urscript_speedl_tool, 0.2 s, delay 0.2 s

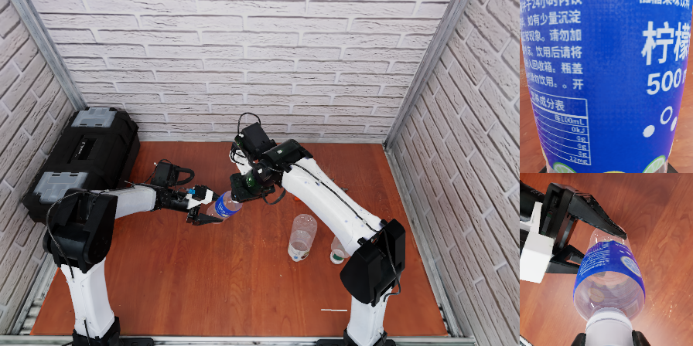R -41 655 445, -43 88 21, 84 30 46, 29. L -106 782 477, 95 30 -4, -11 21 -97, 61. Camera 891, 1 78 62, 100 -2 0

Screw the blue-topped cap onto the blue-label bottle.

speedl(in_tool([0.002, 0.000, -0.002, 0.02, 0.00, 0.01]), a=5) # right
rq_move(110) # right
speedl(in_tool([-0.004, -0.001, -0.001, 0.03, -0.01, -0.01]), a=5) # left
rq_move(97) # left
